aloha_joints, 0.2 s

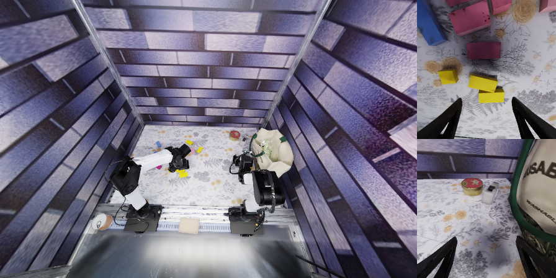R joints 3 88 19 42 11 1, 369 -328 79, 89 -17 -43, -16 -98 7, 94. L joints -37 99 66 -52 -5 -49, 266 124 62, 13 2 -99, 21 -98 1, 82. Camera -126 -69 894, 63 0 -78, 2 -100 2
[-0.652, 1.730, 1.156, -0.911, -0.084, -0.862, 0.88, 0.046, 1.536, 0.333, 0.738, 0.197, 0.023, 1.00]

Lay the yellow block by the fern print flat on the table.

[-0.659, 1.768, 1.196, -0.979, -0.041, -0.872, 0.87, 0.046, 1.536, 0.333, 0.738, 0.197, 0.023, 1.00]
